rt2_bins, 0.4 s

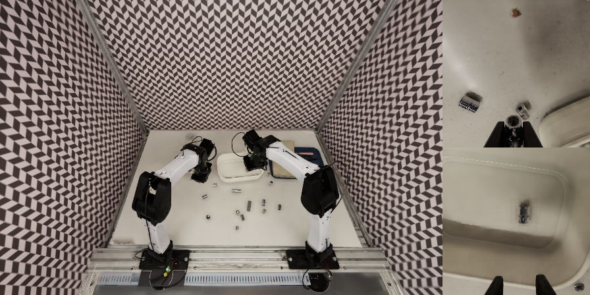R 382 -83 107, 19 10 -98, 27 -96 -5, 27. L 334 154 82, 8 -4 -100, 93 -35 9, 15. Camera -111 55 882, 63 1 -78, 0 -100 -2

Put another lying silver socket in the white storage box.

0 44 145 123 119 144 141 149 177 61 144 138 95 19 255
